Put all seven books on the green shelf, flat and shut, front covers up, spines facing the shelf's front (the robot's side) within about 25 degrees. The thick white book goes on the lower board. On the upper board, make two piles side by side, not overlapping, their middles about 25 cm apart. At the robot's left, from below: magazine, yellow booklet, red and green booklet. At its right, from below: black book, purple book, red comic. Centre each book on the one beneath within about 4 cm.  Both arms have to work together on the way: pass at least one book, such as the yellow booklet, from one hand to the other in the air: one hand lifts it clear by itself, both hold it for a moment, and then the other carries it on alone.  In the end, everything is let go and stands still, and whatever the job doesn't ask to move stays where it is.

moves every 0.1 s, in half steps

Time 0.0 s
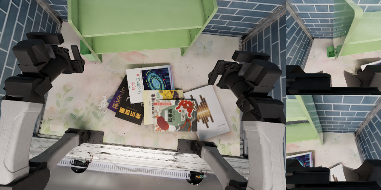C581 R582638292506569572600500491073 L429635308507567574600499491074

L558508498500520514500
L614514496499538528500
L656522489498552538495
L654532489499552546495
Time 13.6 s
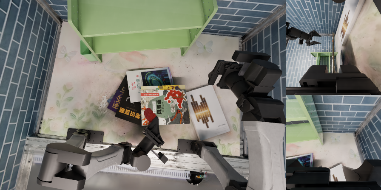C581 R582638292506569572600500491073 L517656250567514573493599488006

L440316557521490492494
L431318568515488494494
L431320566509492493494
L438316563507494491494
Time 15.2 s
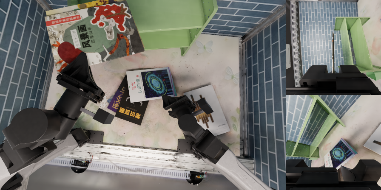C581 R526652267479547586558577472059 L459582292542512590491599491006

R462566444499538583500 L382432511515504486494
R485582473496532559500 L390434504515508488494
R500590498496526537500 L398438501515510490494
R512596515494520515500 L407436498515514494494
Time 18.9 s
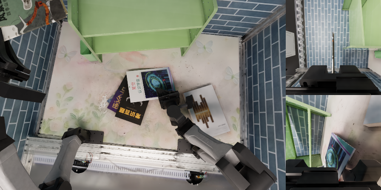C581 R520678282480542589524590463052 L415573302535504594499600496006

R480462516512494517478
R483462514512496521473
R491472507508498521490
R494478501506498521474
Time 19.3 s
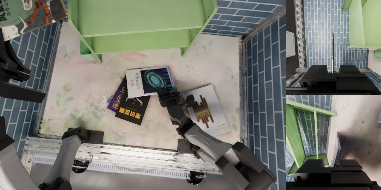C581 R519671285477533592515594470010 L415573302535504594499600496006

R496482498506498521488
R497448490520502518493
R500420480532504513500
R492370481542508514500
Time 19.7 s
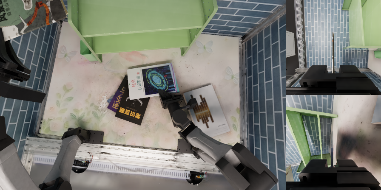C581 R520666282476524594508597478003 L415573302535504594500600496006

R482336482548510513500
R466320488535512510498
R453314497523512506498
R438284505521512510498
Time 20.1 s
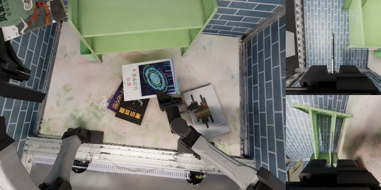C581 R515647279479514597511599488003 L415573302535504594500600496006

R432254505524510519498
R434256501520510520498
R437268497516510516498
R437282515514510517498
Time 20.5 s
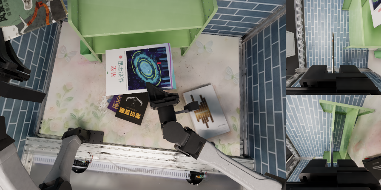C581 R503615280482507598508600494003 L415573302535504594500600496006

R433298533512508515498
R440356579509506511498
R444404615509504511498
R455456644505500508498
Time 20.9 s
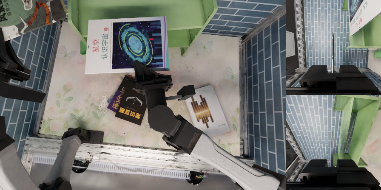C581 R495597294488505599505600496003 L415573302535504594500600496006

R454482654505494506498
R449484644507488507498
R445474637511486511498
R443474621511486511498
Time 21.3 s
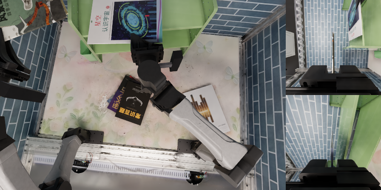C581 R490605321491508599507599492003 L415573302535504594500600496006

R444478613511486511498
R445490601511488511498
R446496594513488511498
R458482559513490509498
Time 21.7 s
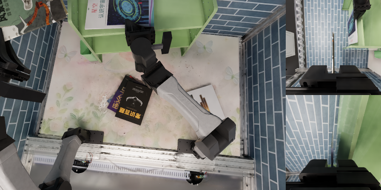C581 R484612339489509599506599492003 L415573302535504594500600496006

R471466525511490509498
R480444504513492509498
R482444500513492509498
R482446500513494509498
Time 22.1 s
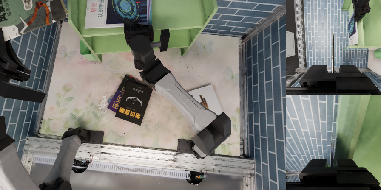C581 R483613340487508599506600492003 L415573302535504594500600496006

R484446500513494509498
R488454501511496507498
R492472501507496505498
R494492501
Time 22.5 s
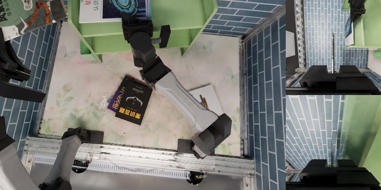C581 R482606341485503599502600498003 L415573302535504594500600496006

R496504500
R498508502
R500504502
hold
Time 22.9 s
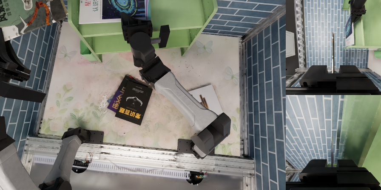C581 R482607341485503599502600497003 L415573302535504594500600496006

hold
hold
R494500501488498499498
R488504499476496499498
R488508499476494503498
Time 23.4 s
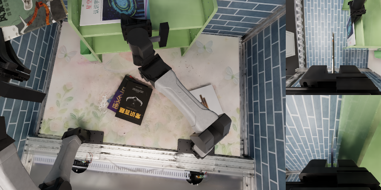C581 R481608341484512598506599489003 L415573302535504594500600496006

R488512499483494508498
R492524499489496507498
R494536499492498505498
R498534500494500503498
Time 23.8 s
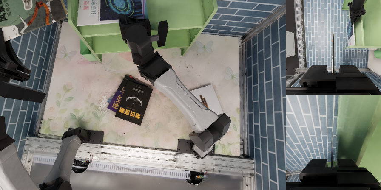C581 R479608341481514597503599486003 L415573302535504594500600496006

R500534500494500501498
R502542498484500498514
R502546498475500497507
R502540498469502495512
